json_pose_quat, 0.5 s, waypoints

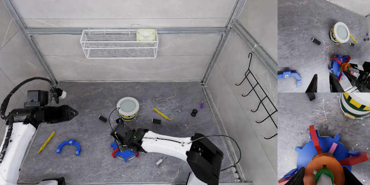R 232 11 96, 46 24 -85, 47 -88 0, 62. L 298 251 249, 53 -42 -74, -8 -89 45, 19. Camera -120 -51 885, 65 -1 -76, -2 -100 0
{"right": {"position": [0.232, 0.011, 0.096], "rotation": [0.063, -0.934, -0.232, -0.264], "gripper": 0.062}, "left": {"position": [0.298, 0.251, 0.249], "rotation": [0.232, 0.932, 0.026, 0.277], "gripper": 0.019}}

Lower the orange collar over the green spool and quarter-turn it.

{"right": {"position": [0.230, 0.005, 0.094], "rotation": [0.003, -0.964, -0.023, -0.263], "gripper": 0.052}, "left": {"gripper": 0.018}}
